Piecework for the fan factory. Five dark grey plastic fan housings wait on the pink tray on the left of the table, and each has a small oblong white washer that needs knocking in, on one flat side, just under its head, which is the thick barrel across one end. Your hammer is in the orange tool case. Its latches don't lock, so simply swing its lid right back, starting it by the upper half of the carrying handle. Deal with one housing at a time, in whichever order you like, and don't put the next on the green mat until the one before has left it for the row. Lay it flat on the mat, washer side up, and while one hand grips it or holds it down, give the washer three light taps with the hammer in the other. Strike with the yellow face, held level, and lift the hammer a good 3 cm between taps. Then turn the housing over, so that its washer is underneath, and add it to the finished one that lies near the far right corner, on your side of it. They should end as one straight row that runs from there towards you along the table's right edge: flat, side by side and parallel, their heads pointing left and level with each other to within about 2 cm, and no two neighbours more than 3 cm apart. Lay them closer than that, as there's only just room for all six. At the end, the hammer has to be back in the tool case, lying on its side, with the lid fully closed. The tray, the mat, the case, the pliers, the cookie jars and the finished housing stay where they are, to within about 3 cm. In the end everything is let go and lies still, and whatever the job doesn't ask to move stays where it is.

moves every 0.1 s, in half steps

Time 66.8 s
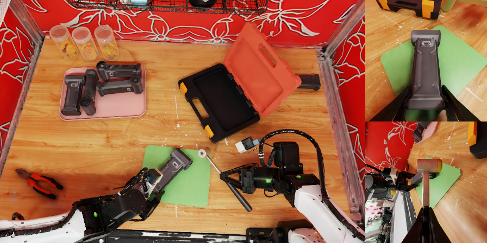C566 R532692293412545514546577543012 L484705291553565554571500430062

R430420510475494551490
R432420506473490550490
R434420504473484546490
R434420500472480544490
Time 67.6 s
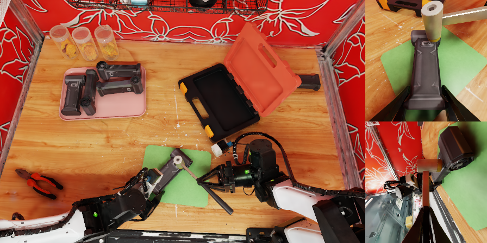C566 R514687289402518488519598491012 L484705291553565554571500430062

R480440507519488523490
R486444509525492521490 L498502498
R491448511529494518490
R491452511531494516490
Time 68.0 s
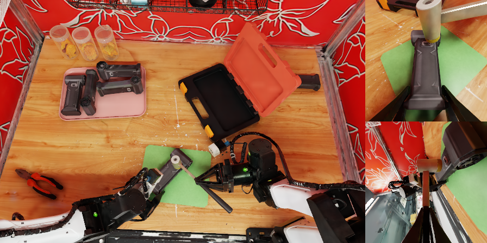C566 R513686289402515486516598487012 L484705291553565554571500430062

R492456508531494514490
R492458508531494514490
R493460510531496512490
R493462512529498512490
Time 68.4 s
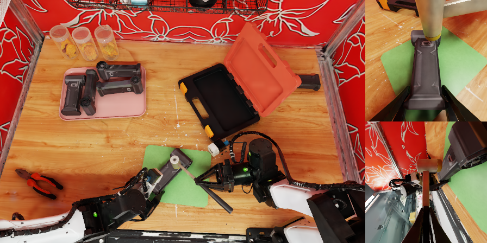C566 R513684288402513485515598490012 L484705291553565554571500430062

R495468512527498511490
R495474512520500507490
R497484510514500505490
R498492506508502502490
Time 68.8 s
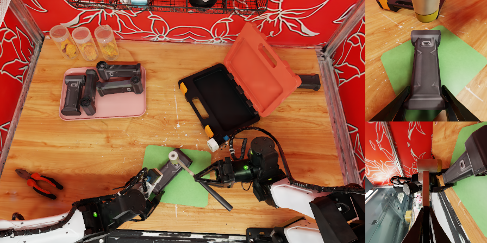C566 R512680290402510485510599500012 L484705291553565554571500430062

hold
R500504502
R500506502
R500504502
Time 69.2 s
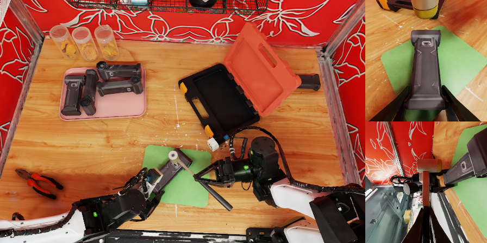C566 R512679290402510485510600502012 L484705291553565554571500430062

R500504502
R500504502
R500504502
R500504502
hold
